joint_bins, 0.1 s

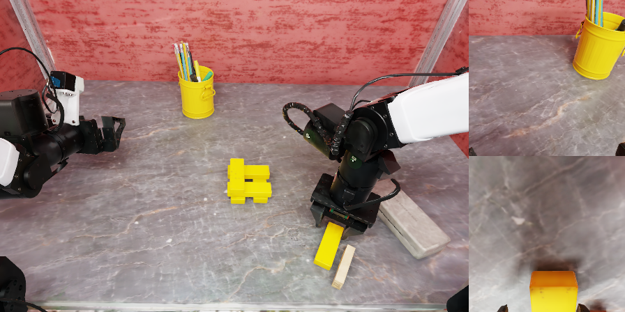R joints 34 88 45 -46 -1 64, 194 -175 30, 1 2 -100, -49 -87 -2, 41. L joints 5 87 19 50 17 -2, 380 285 117, 93 -22 -30, -20 -97 11, 90. Camera -123 14 495, 73 -1 -68, 0 -100 2

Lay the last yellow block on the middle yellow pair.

128 126 130 124 128 128 120 128 128 128 128 128 128 255
